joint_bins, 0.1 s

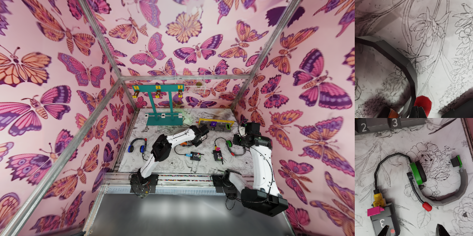R joints -16 59 64 -69 1 -1, 219 -371 207, 43 -14 -89, -27 -96 2, 43. L joints -58 129 112 -65 -7 -3, 271 -86 71, 19 -6 -98, -80 -59 -12, 0. Camera -107 35 872, 63 3 -78, 2 -100 -2

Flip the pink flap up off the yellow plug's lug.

126 131 132 125 128 127 124 128 128 127 129 128 128 0
